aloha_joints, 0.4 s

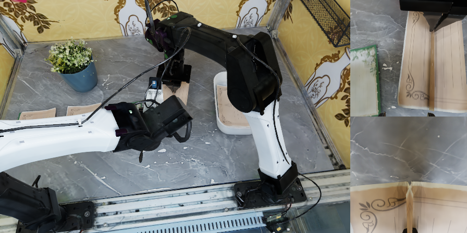R joints 33 127 111 -75 0 48, 356 -65 98, 0 0 -100, -25 -97 0, 2. L joints -69 92 63 -36 -38 -50, 223 0 152, 71 -10 -70, -17 -99 -3, 36. Camera -115 -13 702, 51 -6 -86, -12 -99 0
[-1.209, 1.601, 1.107, -0.625, -0.667, -0.874, 0.39, 0.581, 2.219, 1.945, -1.306, -0.008, 0.841, 0.02]

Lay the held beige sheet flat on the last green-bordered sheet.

[-1.211, 1.670, 1.153, -0.549, -0.601, -0.775, 0.39, 0.586, 2.182, 1.972, -1.387, -0.010, 0.862, 0.00]
